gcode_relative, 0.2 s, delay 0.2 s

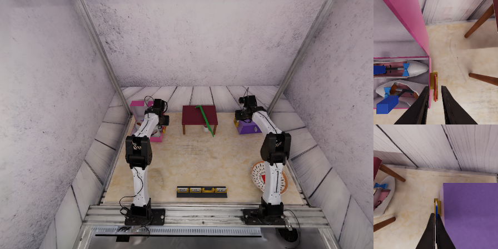R 593 -279 139, 62 6 -78, 9 -100 0, 2. L 544 249 131, 50 -3 -87, -6 -100 0, 21. Camera -139 71 902, 65 2 -76, 0 -100 -2

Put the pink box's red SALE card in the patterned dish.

T1 G91 G1 X0.2 Y0.0 Z-0.5 A0.0 B0.0 C0.0 S0.0
T2 G91 G1 X0.0 Y0.0 Z0.0 A0.0 B0.0 C0.0 S19.8
